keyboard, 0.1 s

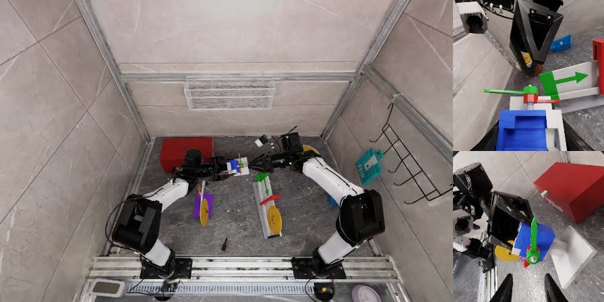R 107 654 465, -92 39 8, 30 55 78, 35. L 19 678 470, 94 20 27, 13 53 -84, 56. Camera 901, 0 77 64, 100 0 0

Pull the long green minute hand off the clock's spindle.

L> a1 w1 x40
